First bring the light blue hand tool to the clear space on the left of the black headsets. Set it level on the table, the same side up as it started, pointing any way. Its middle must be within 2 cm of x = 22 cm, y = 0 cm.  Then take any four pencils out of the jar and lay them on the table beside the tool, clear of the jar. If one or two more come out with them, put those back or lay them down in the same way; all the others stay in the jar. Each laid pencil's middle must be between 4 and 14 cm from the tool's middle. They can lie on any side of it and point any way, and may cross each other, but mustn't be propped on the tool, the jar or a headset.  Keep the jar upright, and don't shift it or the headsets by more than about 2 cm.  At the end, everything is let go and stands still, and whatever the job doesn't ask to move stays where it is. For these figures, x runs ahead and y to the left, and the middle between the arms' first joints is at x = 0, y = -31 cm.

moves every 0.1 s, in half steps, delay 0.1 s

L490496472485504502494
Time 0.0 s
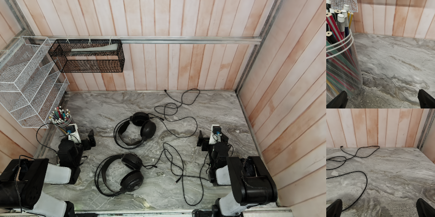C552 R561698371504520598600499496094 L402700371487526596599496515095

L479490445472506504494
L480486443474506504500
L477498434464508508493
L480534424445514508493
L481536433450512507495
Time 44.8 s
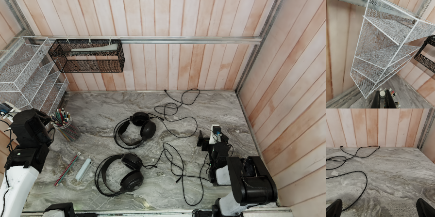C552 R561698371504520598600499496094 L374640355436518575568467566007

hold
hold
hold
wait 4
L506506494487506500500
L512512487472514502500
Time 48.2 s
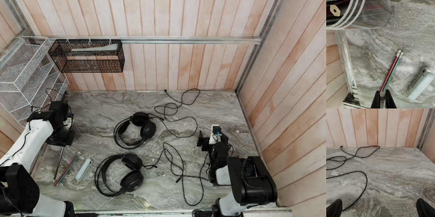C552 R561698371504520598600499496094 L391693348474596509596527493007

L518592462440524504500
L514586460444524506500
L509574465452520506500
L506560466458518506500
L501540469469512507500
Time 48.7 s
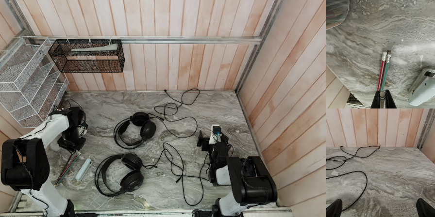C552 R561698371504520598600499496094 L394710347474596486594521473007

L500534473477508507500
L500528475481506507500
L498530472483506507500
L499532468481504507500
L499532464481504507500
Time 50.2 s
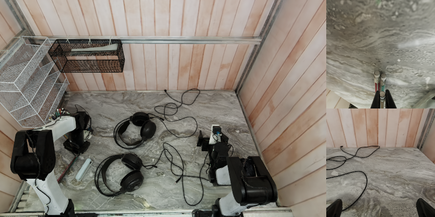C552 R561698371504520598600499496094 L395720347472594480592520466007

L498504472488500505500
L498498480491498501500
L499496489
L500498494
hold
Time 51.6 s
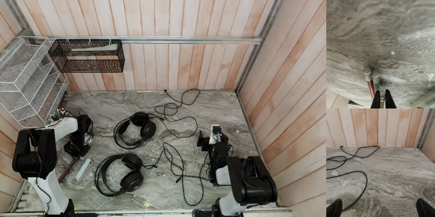C552 R561698371504520598600499496094 L395721343470592474591519464007

hold
L502500501502500501522
L502500501502500501522
L500500500502500501515
hold
hold
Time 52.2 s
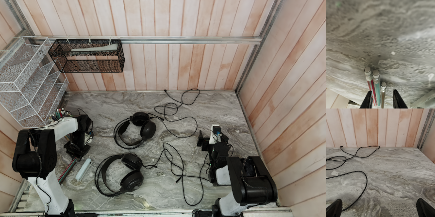C552 R561698371504520598600499496094 L395721343470592474591519464028

hold
L506468500516492501500
L511436497530486503500
L513420500543480503500
L511420505549476503500
L505440504547474502500
L500458506546474502500
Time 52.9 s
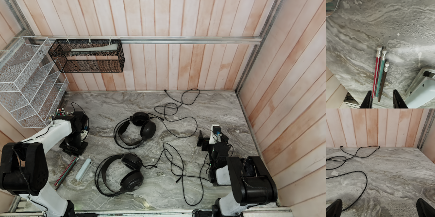C552 R561698371504520598600499496094 L396710343470595491594527478028

L499464510547474502500
L497462518553474504500
L495460524555474505509
L493460529556472507509
L490460532556472507506
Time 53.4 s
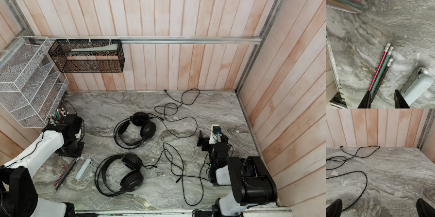C552 R561698371504520598600499496094 L396703342469594512595531500033

L490460532558472508500
L490458532559472506500
L489454536561472506500
L488452540563472507500
L488452540563470507500
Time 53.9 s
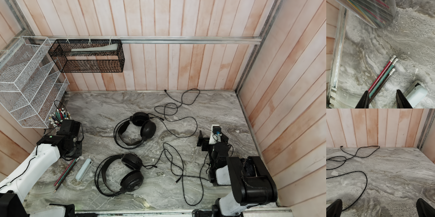C552 R561698371504520598600499496094 L396698343463587533592530524036

L487452542563470507500
L488448545565470506500
L488448545565470506500
L488446546567468506500
L488444546567468506500
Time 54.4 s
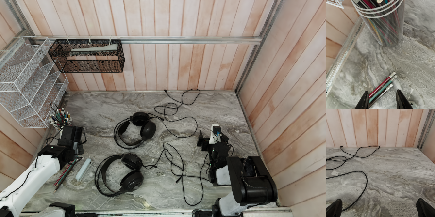C552 R561698371504520598600499496094 L395694347454573551586523546036

L486442546570468505500
L486440546570468505500
L486438546572468506500
L488436546572468506500
L488442545570468505500
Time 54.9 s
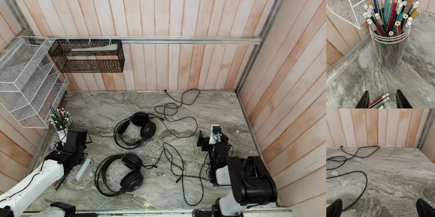C552 R561698371504520598600499496094 L394690353443553563577508563036

L486444544570468505500
L485442541570468503500
L486446531556474501500
L485450527548480500500
L482456524542484500500
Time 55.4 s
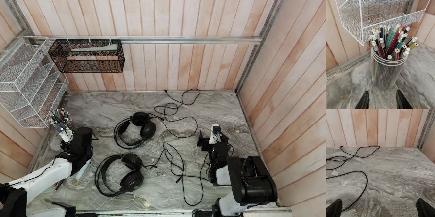C552 R561698371504520598600499496094 L393686360432532566567491574036

L481466521535486501500
L483472520531488501500
L480472517529488503500
L478472516527488502500
L479476512524488503500
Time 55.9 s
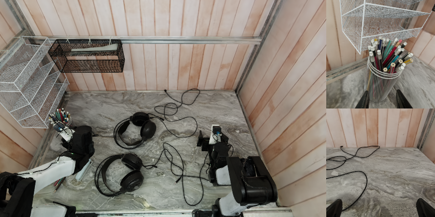C552 R561698371504520598600499496094 L391684364428523566563479575036

L485476508518492502500
L488478505514494502500
L489478501512494502500
L490482499510494503500
L492484500508496502500
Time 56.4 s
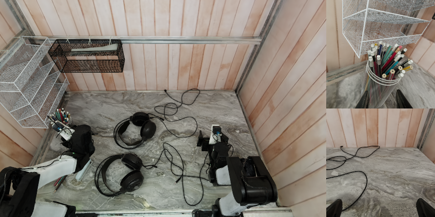C552 R561698371504520598600499496094 L390683365427519565561475575036

L492486500508496502500
L494488500506496502500
L496492499
L498496499
hold
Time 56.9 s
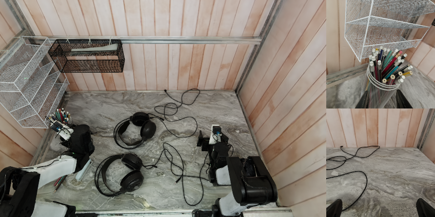C552 R561698371504520598600499496094 L389681365425516564559473576036

hold
hold
hold
L481508500505500504482
L463514503510498507482
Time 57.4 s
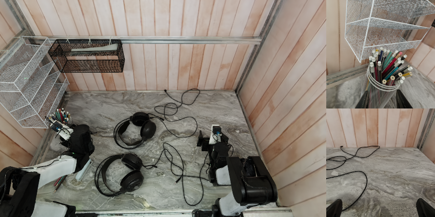C552 R561698371504520598600499496094 L389681365425515564559473576033

L457514503513500510489
L467502511520504510500
L486480519523508507500
L495472522520508502500
L499470525516510501500
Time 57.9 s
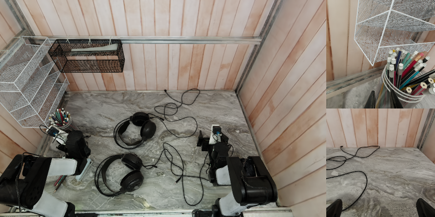C552 R561698371504520598600499496094 L380687364421509560557475578020

L494478525513508500500
L490484531508508500500
L492486533506508500500
L496482534507510498500
L498482533507510498500
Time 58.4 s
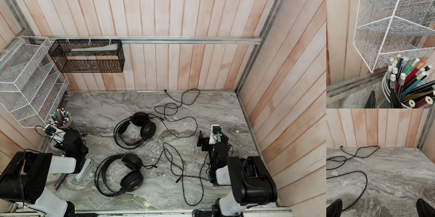C552 R561698371504520598600499496094 L377686366421507560557473578020

L497484530507510498500
L497488530504510499500
L497490530504508499500
L502488528504508499500
L507486525506508500500
